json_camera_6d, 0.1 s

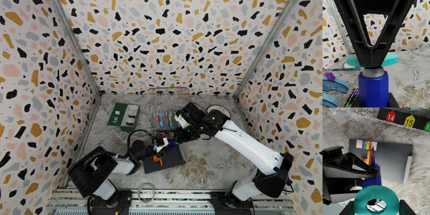R 90 150 691, -38 45 81, 88 -9 47, 51. L 59 185 734, 95 -26 18, 31 84 -45, 28. Camera 870, 2 -64 -77
{"right": {"position": [0.090, 0.150, 0.691], "rotation": [-0.280, -0.888, 0.364, 0.881, -0.086, 0.466], "gripper": 0.051}, "left": {"position": [0.059, 0.185, 0.734], "rotation": [0.037, -0.480, -0.876, 0.314, 0.838, -0.446], "gripper": 0.028}}

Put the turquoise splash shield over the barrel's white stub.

{"right": {"position": [0.089, 0.149, 0.689], "rotation": [-0.278, -0.890, 0.361, 0.877, -0.082, 0.473], "gripper": 0.045}, "left": {"position": [0.059, 0.185, 0.734], "rotation": [0.037, -0.481, -0.876, 0.316, 0.837, -0.447], "gripper": 0.016}}
